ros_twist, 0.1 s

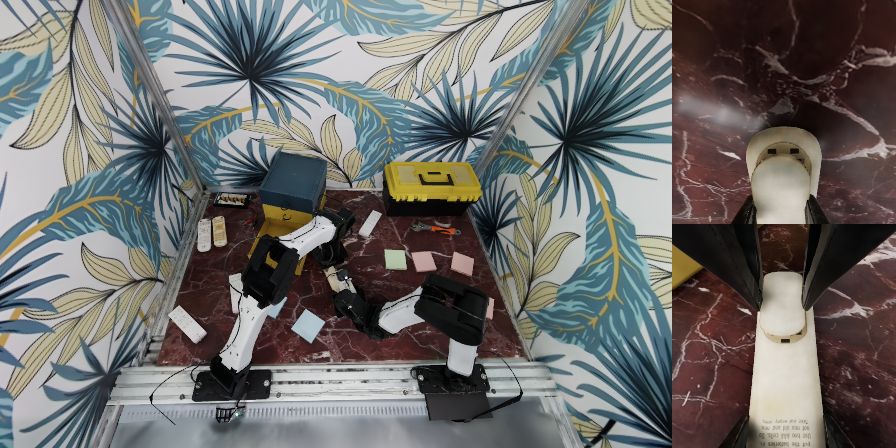R 269 1 14, 75 29 -60, 37 -93 2, 44. L 347 35 38, -5 -3 -100, 36 -93 1, 28. Camera -113 76 901, 60 -6 -80, -3 -100 5

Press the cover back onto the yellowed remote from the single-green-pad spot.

right_twist: {linear: {x: 0.000, y: 0.000, z: 0.000}, angular: {x: 0.00, y: 0.00, z: 0.00}}
right_gripper: {position: 0.000}
left_twist: {linear: {x: 0.002, y: 0.005, z: -0.004}, angular: {x: 0.00, y: 0.00, z: 0.00}}
left_gripper: {position: 0.022}
